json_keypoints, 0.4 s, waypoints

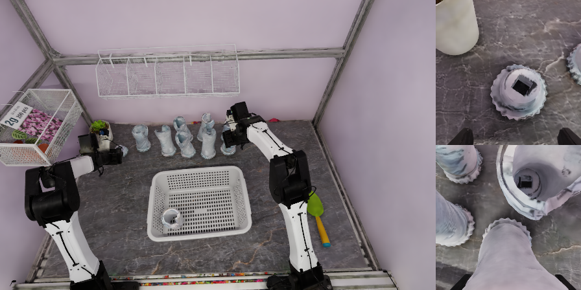R 548 -130 107, 47 19 -86, 31 -95 -5, 61. L 530 404 58, 72 1 -70, 0 -100 -3, 67. Camera -116 -50 876, 64 -1 -77, -3 -100 -1
{"right": {"points": [491.6, -153.2, 210.4, 535.1, -91.2, 108.8, 559.9, -168.4, 104.8]}, "left": {"points": [444.3, 402.4, 141.2, 530.1, 360.6, 56.5, 530.5, 447.7, 58.6]}}

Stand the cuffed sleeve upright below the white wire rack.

{"right": {"points": [491.4, -153.5, 195.1, 539.1, -110.8, 91.6, 551.5, -149.1, 89.4]}, "left": {"points": [492.2, 396.7, 145.1, 560.3, 355.3, 45.7, 562.3, 441.4, 48.4]}}
